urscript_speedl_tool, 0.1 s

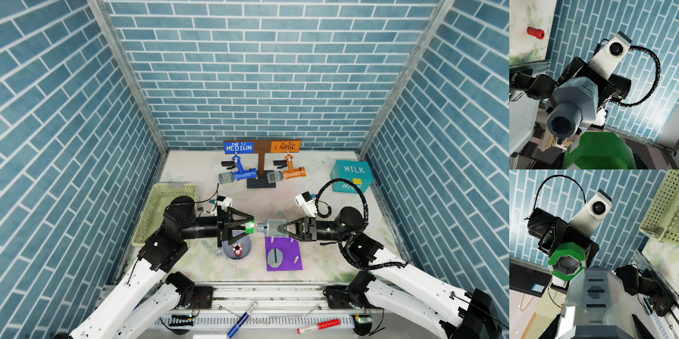R 86 589 265, -100 -1 4, 1 94 35, 50. L -12 552 260, 98 13 13, 8 -95 30, 46. Camera 883, 1 77 64, 100 -1 0

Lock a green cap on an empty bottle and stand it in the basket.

speedl(in_tool([0.000, 0.000, 0.000, 0.00, 0.00, 0.00]), a=5) # right
rq_move(235) # right
speedl(in_tool([0.000, 0.000, 0.000, 0.00, 0.00, 0.00]), a=5) # left
rq_move(255) # left
